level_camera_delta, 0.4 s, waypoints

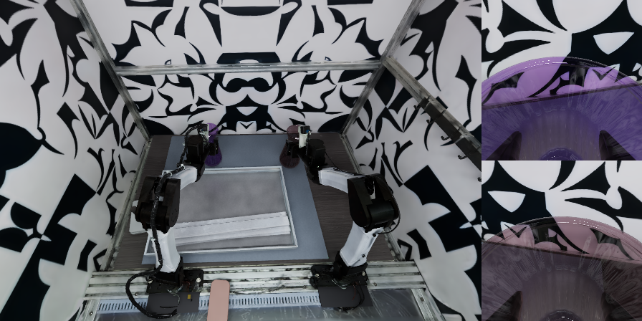R 257 712 649, -21 28 94, 98 0 21, 69. L -147 713 660, 16 29 94, 99 0 -16, 68. Camera 880, 0 80 60, 100 0 0

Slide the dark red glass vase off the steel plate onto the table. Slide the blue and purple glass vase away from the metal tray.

R584453546507515501476 L418455543508485499477
